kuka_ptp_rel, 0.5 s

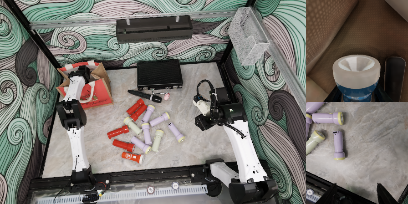R joints 3 64 70 -78 -9 -21, 210 -265 216, 30 17 -94, 45 -89 -2, 60. L joints 3 149 135 -74 -16 -45, 504 380 23, 3 27 -96, 76 -64 -15, 46. Camera -111 -27 979, 50 -2 -87, -7 -100 -2

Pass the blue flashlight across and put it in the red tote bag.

R: PTP_REL {A1 16.02, A2 2.73, A3 -3.14, A4 5.99, A5 6.20, A6 17.50}
R: GRIP(59.7)
L: PTP_REL {A1 -2.96, A2 -5.07, A3 -1.86, A4 1.97, A5 -8.22, A6 -0.77}
L: GRIP(46.0)
